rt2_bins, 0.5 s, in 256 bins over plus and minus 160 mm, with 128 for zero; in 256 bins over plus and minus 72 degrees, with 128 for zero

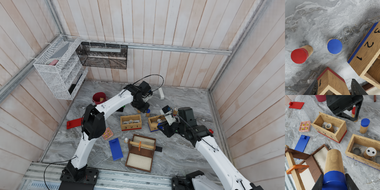R 247 -122 204, 37 65 -66, 69 -67 -27, 30. L 398 -15 125, 18 -24 -95, -57 -81 9, 48. Camera -106 -41 880, 64 4 -77, 9 -100 2

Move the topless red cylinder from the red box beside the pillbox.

0 128 128 128 128 128 128 204 99 164 114 143 143 184 123
